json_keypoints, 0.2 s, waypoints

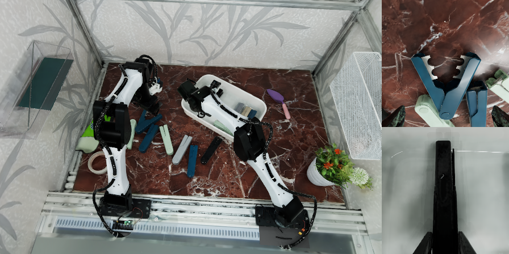R 472 -9 47, 52 -30 -80, -51 -86 -2, 25. L 408 267 87, -2 0 -100, -48 -88 1, 94. Camera -134 45 950, 47 2 -88, 6 -100 1
{"right": {"points": [409.4, 26.4, 143.2, 483.5, 10.1, 47.5, 460.3, -28.6, 46.8]}, "left": {"points": [410.2, 267.1, 207.0, 380.6, 216.8, 87.6, 435.4, 316.7, 86.3]}}

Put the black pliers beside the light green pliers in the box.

{"right": {"points": [408.4, 24.9, 137.3, 479.7, 2.7, 41.6, 460.7, -28.4, 41.7]}, "left": {"points": [410.1, 267.3, 207.0, 380.5, 216.5, 87.7, 435.5, 317.0, 86.3]}}
